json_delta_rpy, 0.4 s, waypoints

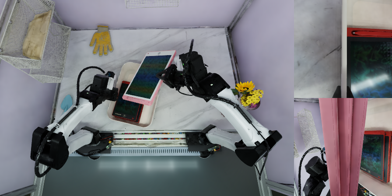R 254 -49 276, 36 72 -60, -26 -54 -80, 16. L 259 196 68, 42 -26 -87, -25 -95 16, 4. Camera -45 4 911, 30 1 -95, -1 -100 -1

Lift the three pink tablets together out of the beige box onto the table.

{"right": {"position": {"x": 46.8, "y": -51.5, "z": -22.2}, "rotation": {"roll": 2.8, "pitch": -3.1, "yaw": -20.1}, "grip": 0.00}, "left": {"position": {"x": -5.6, "y": 1.0, "z": -12.6}, "rotation": {"roll": 0.6, "pitch": 2.0, "yaw": -0.5}, "grip": 0.00}}
